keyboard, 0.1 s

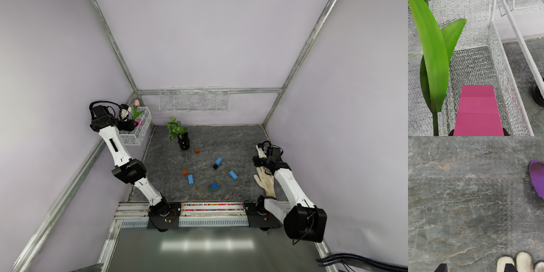R 369 760 408, -6 78 62, 100 0 10, 47. L -449 539 543, 14 64 75, 98 0 -18, 31. Camera 900, 0 78 63, 100 0 0

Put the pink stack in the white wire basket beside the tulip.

R> z2 L> f2 w1 x14
